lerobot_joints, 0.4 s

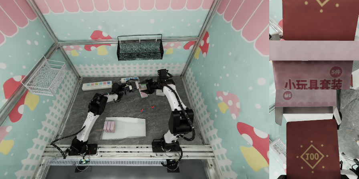R joints 4 91 81 -45 -55 74, 367 -142 259, 29 84 -47, -64 -19 -74, 57. L joints -30 153 106 75 55 26, 467 -121 177, 4 -96 27, -64 -23 -73, 65. Camera -152 -93 922, 60 0 -80, -3 -100 -2
{"right_j1.pos": 3.7, "right_j2.pos": 91.0, "right_j3.pos": 81.4, "right_j4.pos": -44.7, "right_j5.pos": -55.3, "right_j6.pos": 74.3, "right_grip.pos": 61, "left_j1.pos": -30.2, "left_j2.pos": 153.1, "left_j3.pos": 105.9, "left_j4.pos": 75.3, "left_j5.pos": 54.6, "left_j6.pos": 25.8, "left_grip.pos": 70}

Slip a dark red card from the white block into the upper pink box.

{"right_j1.pos": 3.6, "right_j2.pos": 91.1, "right_j3.pos": 82.0, "right_j4.pos": -43.7, "right_j5.pos": -54.8, "right_j6.pos": 73.9, "right_grip.pos": 57, "left_j1.pos": -30.2, "left_j2.pos": 153.1, "left_j3.pos": 105.9, "left_j4.pos": 75.3, "left_j5.pos": 54.6, "left_j6.pos": 25.7, "left_grip.pos": 65}
